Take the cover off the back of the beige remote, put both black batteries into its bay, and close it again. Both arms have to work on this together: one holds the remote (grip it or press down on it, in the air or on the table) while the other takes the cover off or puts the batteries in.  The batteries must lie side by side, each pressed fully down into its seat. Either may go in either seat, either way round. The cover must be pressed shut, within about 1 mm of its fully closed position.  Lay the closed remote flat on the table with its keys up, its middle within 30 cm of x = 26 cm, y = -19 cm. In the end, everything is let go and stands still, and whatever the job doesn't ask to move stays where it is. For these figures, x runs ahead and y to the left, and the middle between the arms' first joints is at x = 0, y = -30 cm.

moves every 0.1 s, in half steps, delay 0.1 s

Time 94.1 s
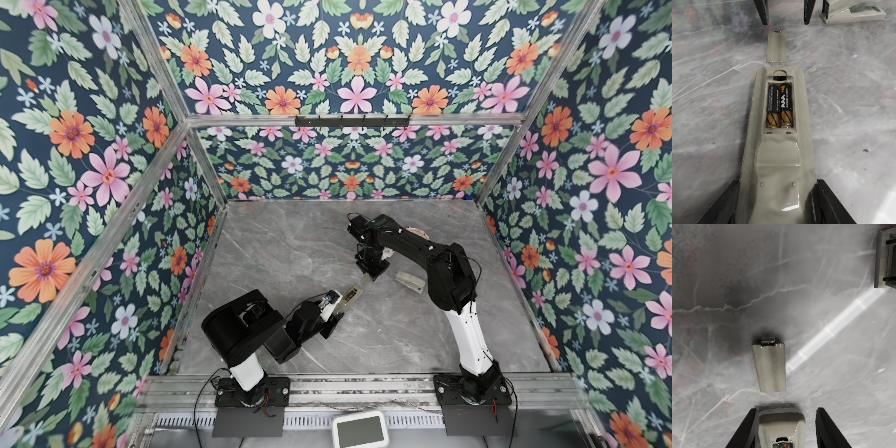C551 R527720367498600494568497427040 L500727341559552562572500431049

R523478541512494498500
R515480537515494499500
R509482531515496499500
R505482526515496499500
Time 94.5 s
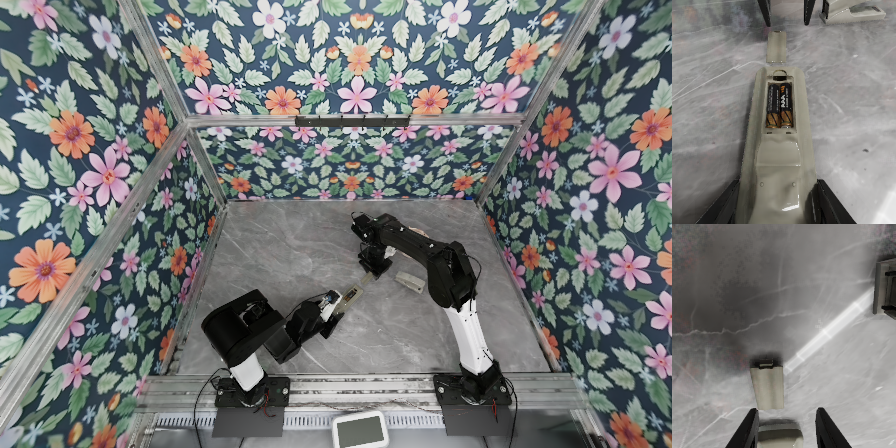C551 R530722369498600493569496427040 L500727341559552562572500431049

R508488523512496498500
R509492520511496496500
R509490520511496496500
R509486520511496496500
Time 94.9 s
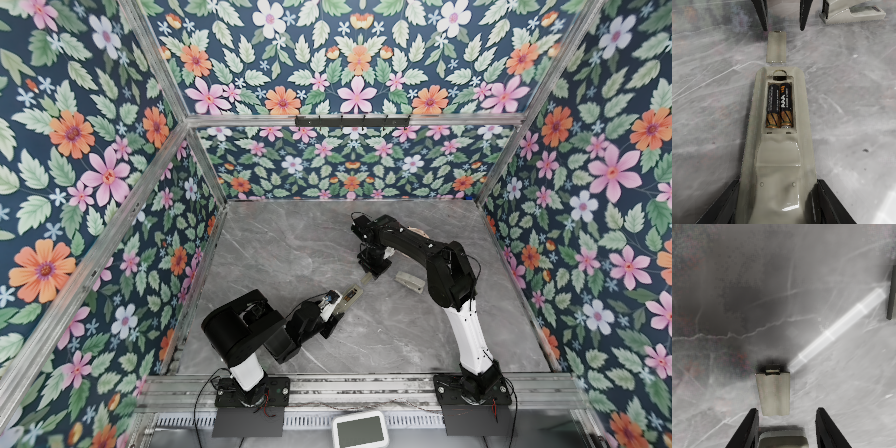C551 R529724370497600494569498428040 L500727341559552562572500431049

R509480520511496496500
R509476520511496496500
R511476519511498496500
R511476519511498496500
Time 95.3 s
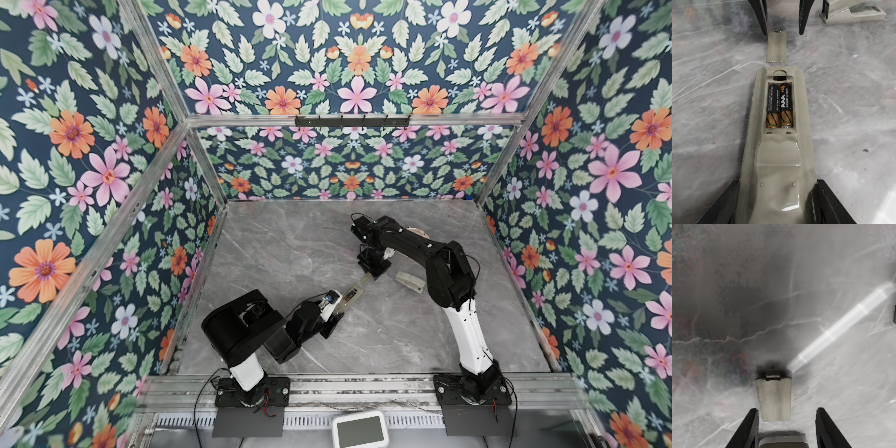C551 R529725370497600494569498428040 L500727341559552562572500431049

R509476518509498497500
R508476516510498499500
R503476514508498499500
R499478509507500502500
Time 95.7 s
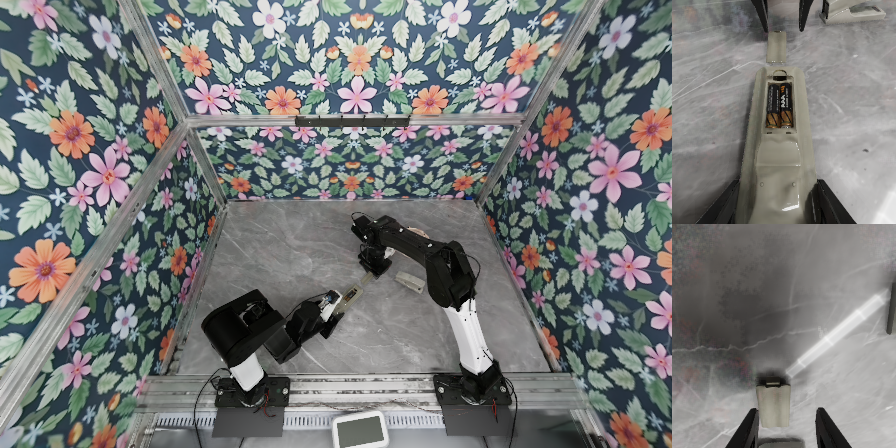C551 R531725372500600496570497429040 L500727341559552562572500431049

R496478508
R497482503
R496484501
R498488501
